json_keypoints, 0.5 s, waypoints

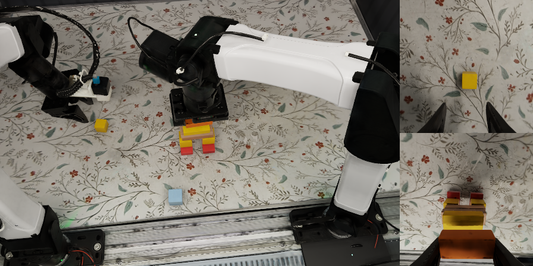R 223 -20 130, 12 0 -99, 6 -100 1, 57. L 304 244 77, -7 -33 -94, -98 18 1, 49. Camera -114 11 708, 46 -5 -88, -10 -100 0
{"right": {"points": [207.7, -20.4, 249.3, 220.2, 18.5, 130.0, 225.0, -58.8, 130.4]}, "left": {"points": [312.1, 283.9, 189.5, 270.2, 250.2, 76.8, 338.3, 237.9, 76.5]}}

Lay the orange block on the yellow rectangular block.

{"right": {"points": [208.0, -14.7, 252.6, 225.5, 20.0, 133.7, 227.8, -50.6, 134.4]}, "left": {"points": [312.2, 284.0, 189.6, 270.2, 250.0, 77.0, 338.4, 237.6, 76.6]}}
